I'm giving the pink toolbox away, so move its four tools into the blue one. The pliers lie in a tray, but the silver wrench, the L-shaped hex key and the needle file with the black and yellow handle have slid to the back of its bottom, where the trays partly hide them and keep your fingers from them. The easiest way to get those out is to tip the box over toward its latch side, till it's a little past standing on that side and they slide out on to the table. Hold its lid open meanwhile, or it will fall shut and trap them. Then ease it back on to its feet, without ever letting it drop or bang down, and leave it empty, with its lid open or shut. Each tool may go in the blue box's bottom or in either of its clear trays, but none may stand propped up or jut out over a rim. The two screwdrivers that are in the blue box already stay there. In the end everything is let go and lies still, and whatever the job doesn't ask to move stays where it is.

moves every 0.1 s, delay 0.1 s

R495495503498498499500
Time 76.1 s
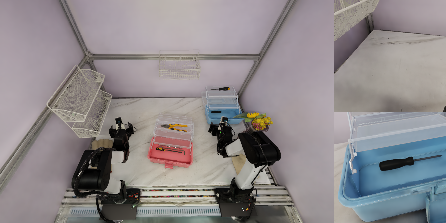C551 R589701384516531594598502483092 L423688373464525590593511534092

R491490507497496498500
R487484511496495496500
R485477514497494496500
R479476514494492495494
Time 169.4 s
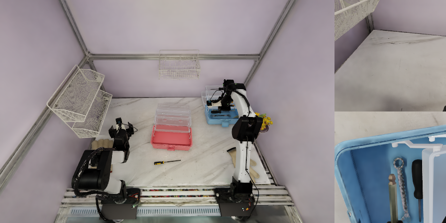C551 R593690405497598518506482598004 L423688373464525590593511534092

R502498501
R500497500
R499497500
R499497500
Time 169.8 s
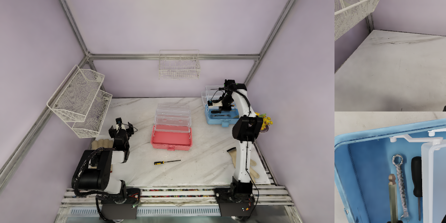C551 R594691405497598518506482598004 L423688373464525590593511534092

R499497500
R499497500
R499498500
hold
hold
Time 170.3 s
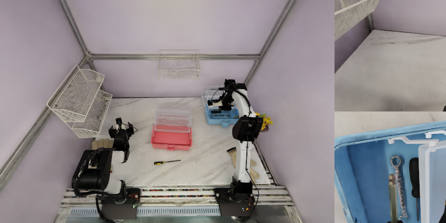C551 R594690406496598519506481598004 L423688373464525590593511534092

hold
R501502499
R501505499
R501512499
R502517499
R502519501
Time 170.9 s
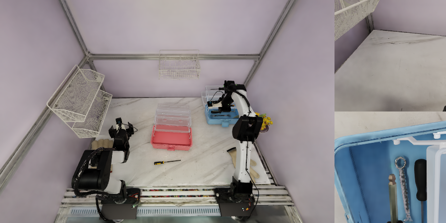C551 R594694405496599516506485599004 L423688373464525590593511534092

R503515503504500500500
R503514505505500500500
R503512507507500500500
R501499509508500499500
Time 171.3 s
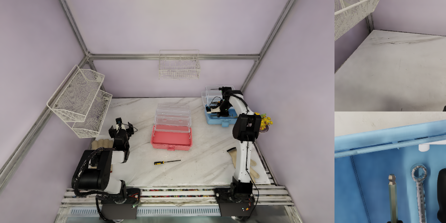C551 R595707403496599511507489599004 L423688373464525590593511534092

R501498508508500499500
R500496509508500499500
R500497506507500499500
R500497506506500499500
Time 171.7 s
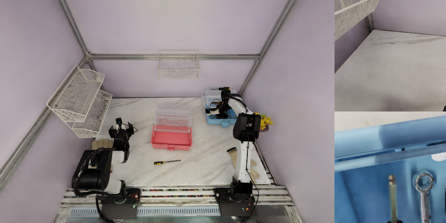C551 R595712404496599513507487599004 L423688373464525590593511534092

R500496506506500499500
R500495506505500499500
R500494504504500499500
R500495503504500500500
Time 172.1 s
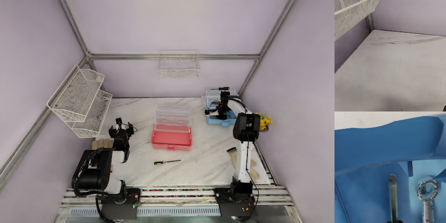C551 R595715405496599515507485599004 L423688373464525590593511534092

R500498502503500500500
R499500501
R500499501
hold
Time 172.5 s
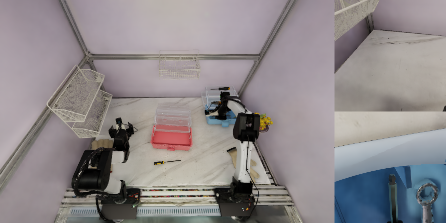C551 R595716405495599516507484598004 L423688373464525590593511534092

R502498499
R503497498501500497514
R504497498501500497512
R504497498501500497508
